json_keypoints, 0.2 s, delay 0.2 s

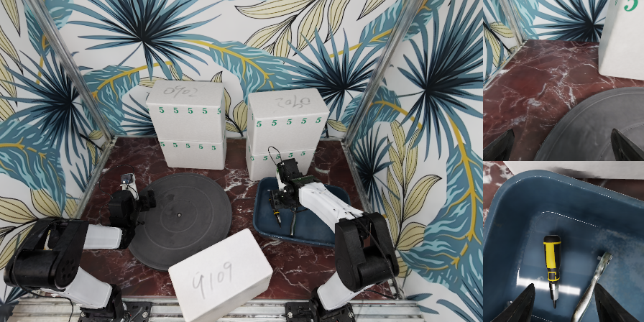R 348 -219 85, 36 4 -93, 16 -99 2, 63. L 387 320 87, 90 17 -39, 17 -98 -4, 94. Camera -109 -55 877, 63 -1 -78, 0 -100 2
{"right": {"points": [304.4, -223.1, 196.4, 341.1, -177.7, 83.6, 354.5, -259.5, 85.6]}, "left": {"points": [278.2, 299.5, 133.8, 396.5, 264.0, 85.0, 377.0, 376.1, 89.1]}}

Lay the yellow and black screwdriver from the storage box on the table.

{"right": {"points": [309.2, -210.6, 191.0, 336.0, -164.7, 75.9, 351.4, -245.3, 76.6]}}
